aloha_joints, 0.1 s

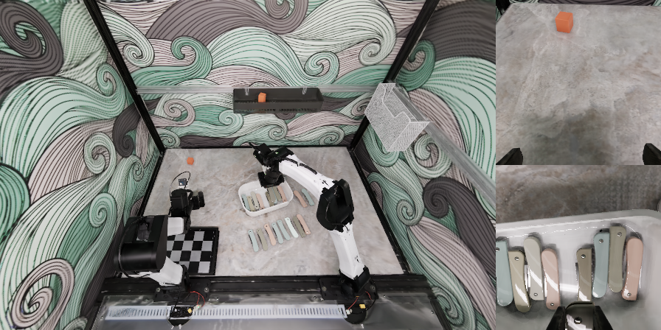R joints 36 128 119 -70 5 22, 397 -34 111, 20 4 -98, 23 -97 0, 21. L joints 4 89 24 34 -3 -3, 379 332 63, 85 9 -52, 11 -99 1, 93. Camera -125 58 876, 64 0 -76, -1 -100 -1
[0.065, 1.559, 0.419, 0.588, -0.047, -0.047, 1.00, 0.624, 2.240, 2.074, -1.221, 0.083, 0.390, 0.23]

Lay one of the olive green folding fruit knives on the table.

[0.065, 1.559, 0.419, 0.588, -0.047, -0.047, 1.00, 0.626, 2.213, 2.083, -1.243, 0.091, 0.393, 0.00]
